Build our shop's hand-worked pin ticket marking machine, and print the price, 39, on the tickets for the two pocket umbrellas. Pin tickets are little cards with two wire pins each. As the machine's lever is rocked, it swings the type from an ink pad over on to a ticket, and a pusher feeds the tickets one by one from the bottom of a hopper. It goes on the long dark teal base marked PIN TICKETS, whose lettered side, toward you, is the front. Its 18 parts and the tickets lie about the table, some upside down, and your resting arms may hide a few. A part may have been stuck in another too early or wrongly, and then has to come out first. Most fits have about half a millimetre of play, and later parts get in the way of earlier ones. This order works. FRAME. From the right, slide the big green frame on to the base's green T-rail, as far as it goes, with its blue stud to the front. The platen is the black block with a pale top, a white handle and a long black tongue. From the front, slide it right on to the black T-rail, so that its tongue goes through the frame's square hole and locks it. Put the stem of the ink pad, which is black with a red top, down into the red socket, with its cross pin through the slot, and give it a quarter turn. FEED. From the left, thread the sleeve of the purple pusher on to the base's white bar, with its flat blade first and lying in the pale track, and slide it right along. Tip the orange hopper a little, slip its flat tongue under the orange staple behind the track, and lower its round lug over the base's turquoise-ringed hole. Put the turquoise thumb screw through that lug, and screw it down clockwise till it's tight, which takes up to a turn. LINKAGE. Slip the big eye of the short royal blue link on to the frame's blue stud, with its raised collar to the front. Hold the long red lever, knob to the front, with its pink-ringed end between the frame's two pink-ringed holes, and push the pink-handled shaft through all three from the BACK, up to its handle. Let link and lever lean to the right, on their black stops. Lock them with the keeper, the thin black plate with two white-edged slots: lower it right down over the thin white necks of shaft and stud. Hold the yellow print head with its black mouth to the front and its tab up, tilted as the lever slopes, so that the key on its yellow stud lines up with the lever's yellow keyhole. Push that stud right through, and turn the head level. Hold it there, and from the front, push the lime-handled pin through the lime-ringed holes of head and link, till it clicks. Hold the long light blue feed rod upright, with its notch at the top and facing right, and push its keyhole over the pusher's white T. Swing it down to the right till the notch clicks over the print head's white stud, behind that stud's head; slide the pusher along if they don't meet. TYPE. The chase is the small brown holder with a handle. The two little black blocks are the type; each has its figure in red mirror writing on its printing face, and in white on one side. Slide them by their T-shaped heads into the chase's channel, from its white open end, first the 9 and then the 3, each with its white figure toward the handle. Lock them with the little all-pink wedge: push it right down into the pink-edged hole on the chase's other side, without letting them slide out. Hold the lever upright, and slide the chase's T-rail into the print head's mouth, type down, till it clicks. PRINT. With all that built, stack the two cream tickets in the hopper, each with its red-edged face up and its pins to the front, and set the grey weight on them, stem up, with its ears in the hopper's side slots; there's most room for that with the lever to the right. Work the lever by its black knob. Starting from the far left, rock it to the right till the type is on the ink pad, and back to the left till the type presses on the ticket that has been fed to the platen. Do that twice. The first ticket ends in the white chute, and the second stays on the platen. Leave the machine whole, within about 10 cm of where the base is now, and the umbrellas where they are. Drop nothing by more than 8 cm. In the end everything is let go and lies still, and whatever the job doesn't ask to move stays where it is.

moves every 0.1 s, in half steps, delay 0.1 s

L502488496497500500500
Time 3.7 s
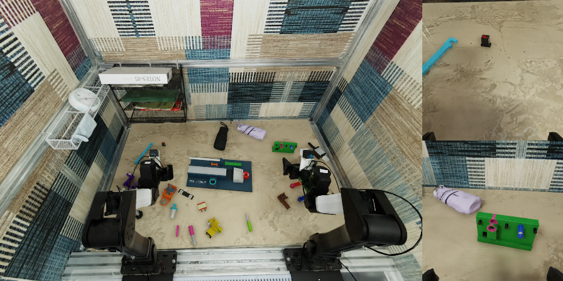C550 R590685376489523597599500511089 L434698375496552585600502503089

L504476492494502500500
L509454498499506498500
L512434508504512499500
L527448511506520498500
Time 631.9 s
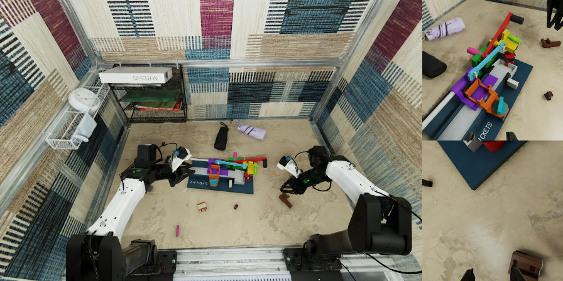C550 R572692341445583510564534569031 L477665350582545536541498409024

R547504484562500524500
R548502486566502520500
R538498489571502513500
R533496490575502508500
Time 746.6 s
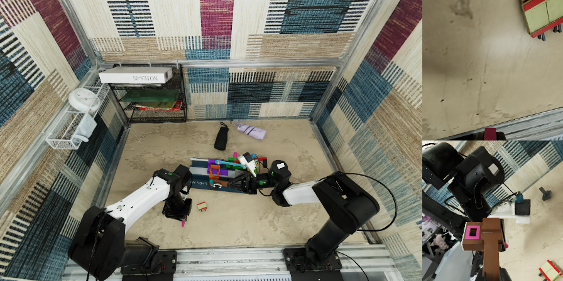C550 R511669335401500489492570571012 L469696314522596482596475487008

L550402531522526452500
L547398528525526452500
L545394525528526453500
L542390522531528453500
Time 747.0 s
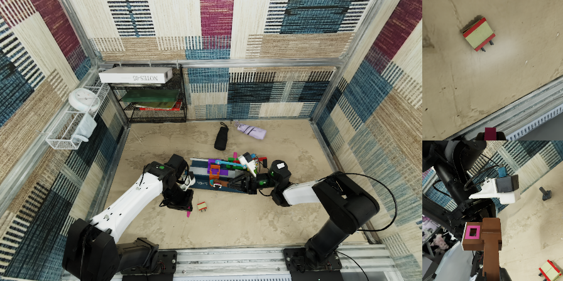C550 R511669335401500489492570571012 L475682318541591490587458473008

L540388519532530454500
L537386516534530453500
L537386513534532453500
L539386512532534452500
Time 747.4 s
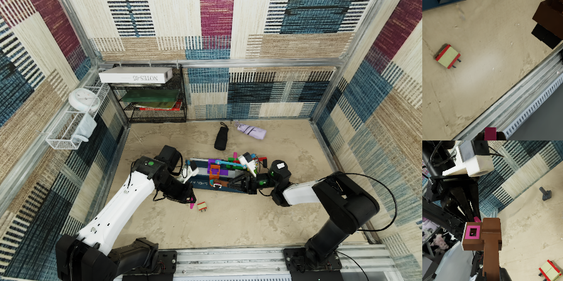C550 R511669335401500489492570571012 L480667321557582496573448456008

L541390518528536450500
L545398525524538448500
L547414544517538446500
L549426555512538443500
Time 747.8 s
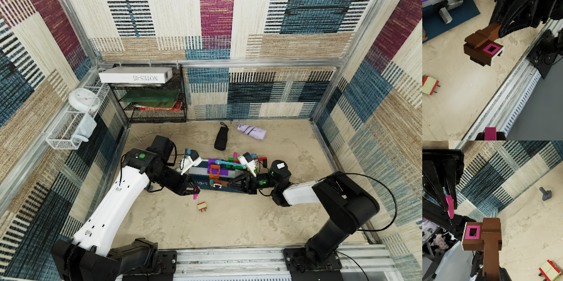C550 R511669335401500489492570571012 L485653324572569494553440440008

L544440570511532441500
L539446580509528440500
L529454559510520450500
L523458562511514451500
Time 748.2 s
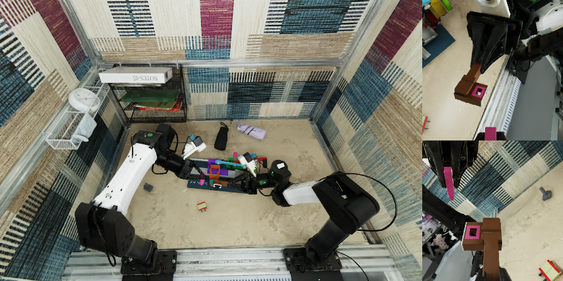C550 R511669335401500489492570571012 L490650337584552484531430436008

L517460564511510451500
L514468572512506456500
L511480575509502461500
L516494541508504472500
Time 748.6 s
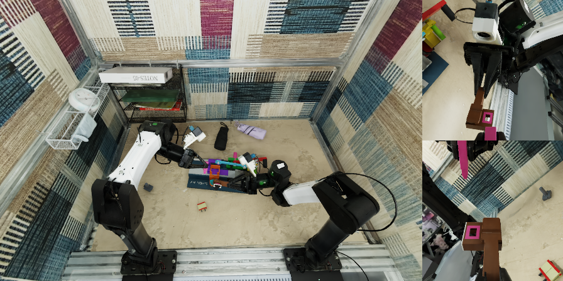C550 R511669335401500489492570571012 L492650346590539481518427434008

L521498516507508481500
L527506495507510489500
L531516487505512493500
L538524483503512497500
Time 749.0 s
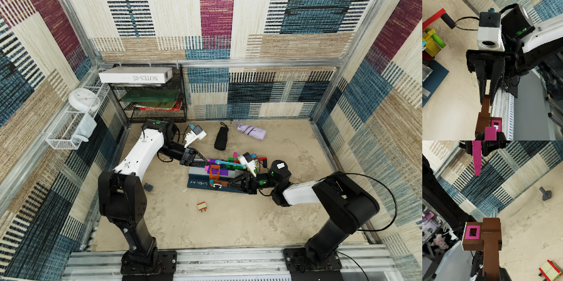C550 R511669335401500489492570571012 L494651346591536478513427432008

L538524486503510497500
L527516495504504499500
L524510498
L521504498506500498500
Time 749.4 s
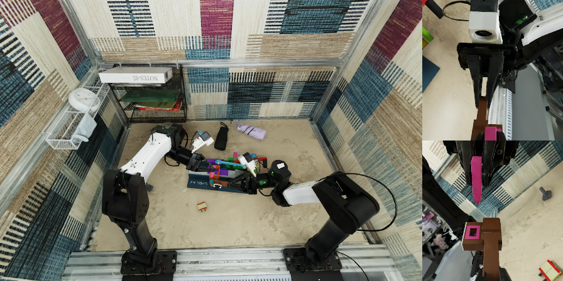C550 R511669335401500489492570571012 L499656344589537474511426433008

L523498493507500496500
L520494493507500496500
L517494496506500495500
L516494497506500495500
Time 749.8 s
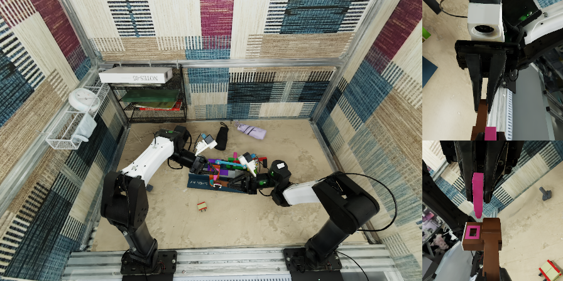C550 R511669335401500489492570571012 L501658341589537473511426434008

L516496497506502495500
L518494493506502495500
L515490496506502495500
L509488498506500495500
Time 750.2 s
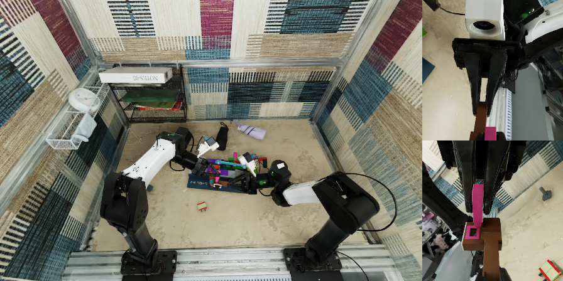C550 R511669335401500489492570571012 L503659340589537472511425434008

L505486503509500495500
L504486502509500495500
L504486502509500495500
L504486502506500495500
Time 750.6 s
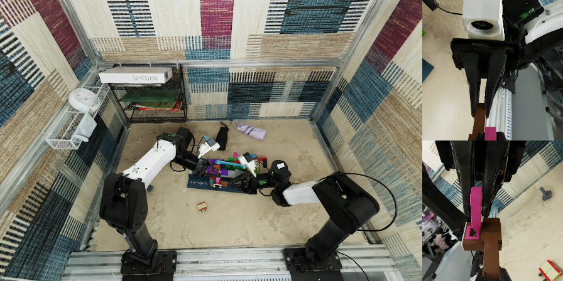C550 R511669335401500489492570571012 L503659340589537473511426434008

L504488502505500496500
L504492502
L503494500
L503494500
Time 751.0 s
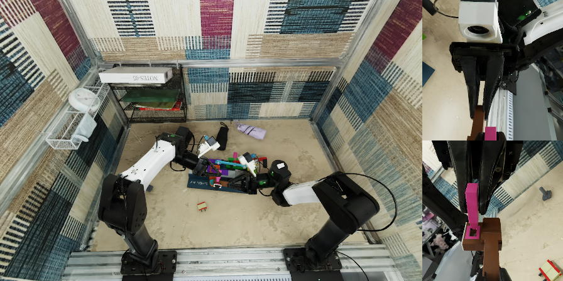C550 R511669335401500489492570571012 L504658340589537473510427432008

L500494500
L500496500
L500496500
L500496500
L500496500
L500496500
L500496500
L500496500
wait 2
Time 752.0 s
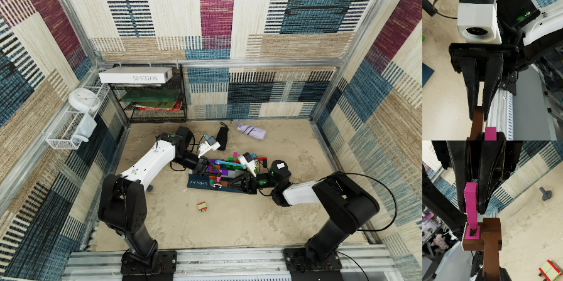C550 R511669335401500489492570571012 L504658340589536473510427432008

hold
L502502496501506502500
L502506493501510504500
L502506493501508504500
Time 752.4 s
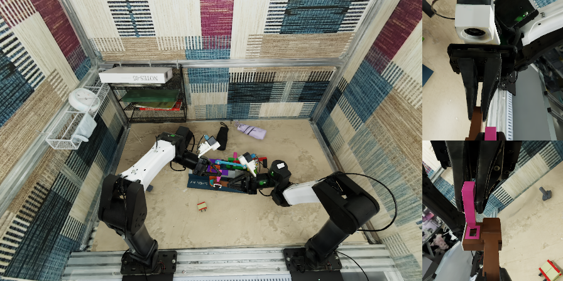C550 R511669335401500489492570571012 L504656340589536473508428431008

L502516496497506505500
L500526497492504506500
L501526502495502507500
L503524503495502507500
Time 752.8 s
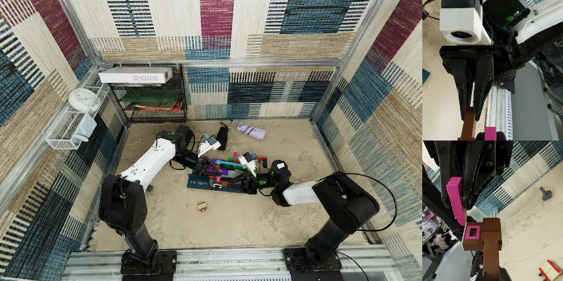C550 R511669335401500489492570571012 L504655339589536471506429430008

L501522504495500507500
L501520504497500505500
L500516503
L498510501
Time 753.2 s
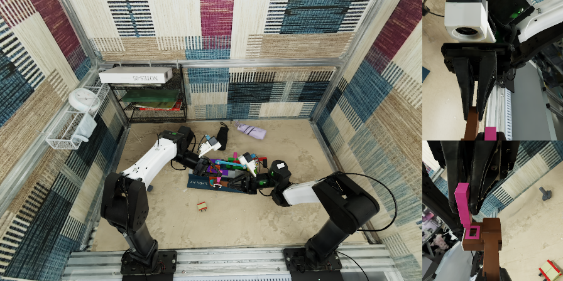C550 R511669335401500489492570571012 L504657339588537470507428431008

L498508501
L498506501
L500506500
L500504500
